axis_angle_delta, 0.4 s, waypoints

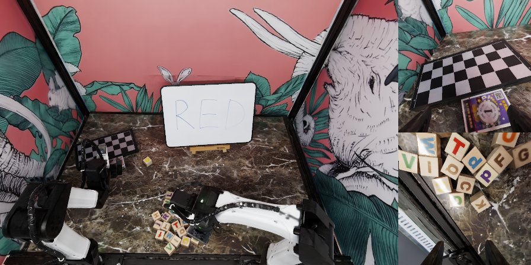R 92 -73 120, 2 1 -100, 89 -46 1, 46. L 380 351 85, 87 31 -40, 23 -95 -23, 93. Camera -120 -50 893, 64 -1 -77, 1 -100 2

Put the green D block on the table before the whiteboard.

right position: -1.0 0.2 -2.9; rotation: 0.95 -0.29 0.10 8.6; gripper: 4.6
